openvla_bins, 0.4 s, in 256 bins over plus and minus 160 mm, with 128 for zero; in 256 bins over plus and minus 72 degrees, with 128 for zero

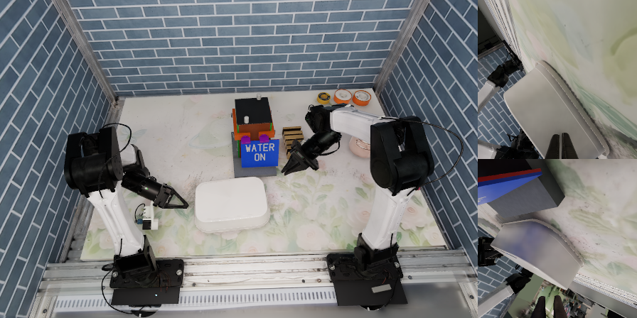R 150 38 868, -66 63 41, 72 68 12, 6. L -175 147 866, 86 46 22, -25 0 97, 5. Camera 836, -2 -57 -82

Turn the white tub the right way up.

111 172 129 97 169 154 11 129 131 129 123 127 126 0
